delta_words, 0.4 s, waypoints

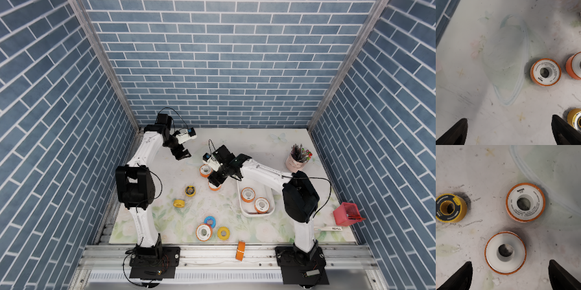R -5 806 456, -40 88 28, 57 0 82, 80. L -160 739 574, 46 83 31, 42 10 -90, 92. Camera 901, 1 78 63, 100 -1 0

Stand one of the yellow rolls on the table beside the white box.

R left 56 down 10 near 25 ccw 7 close 1 L left 4 up 8 away 7 tipaway 1 ccw 1 tipright 2 open 1
